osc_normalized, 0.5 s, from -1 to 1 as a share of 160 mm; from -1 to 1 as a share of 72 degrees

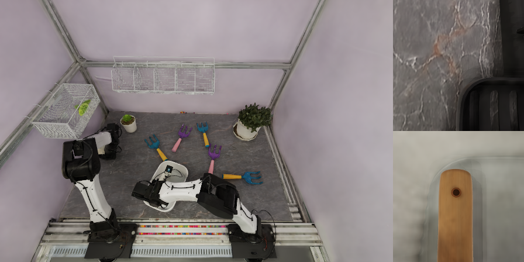R 213 107 47, 65 4 -76, -25 -93 -26, 22. L 383 456 25, 5 52 -85, 96 22 19, 36. Camera -120 -46 889, 63 -2 -78, 0 -100 2

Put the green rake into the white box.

[0.002, -0.007, -0.066, -0.005, 0.002, -0.004, 1.00, 0.000, 0.000, 0.000, 0.000, 0.000, 0.000, 0.23]
